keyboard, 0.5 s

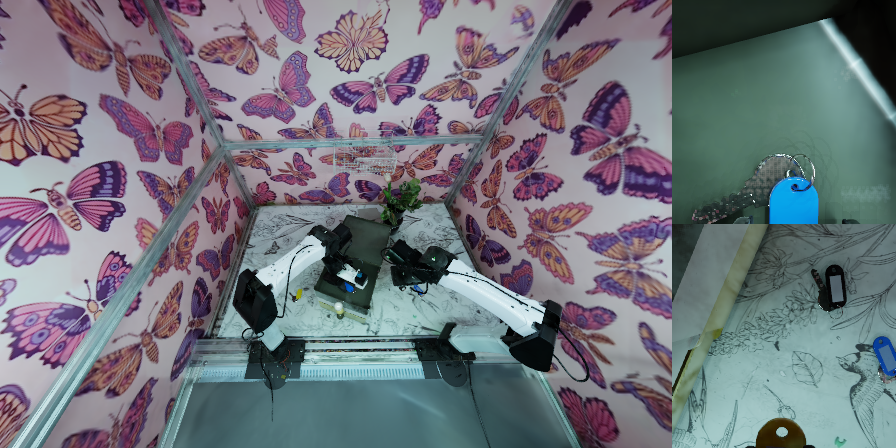R 217 698 315, -1 95 32, 100 -1 8, 21. L 22 706 291, 39 87 -31, -58 -2 -81, 36. Camera 877, -2 77 63, 100 3 0

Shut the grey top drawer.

R> x5 L> a20 r79 s13 i1 q22 l7 x5
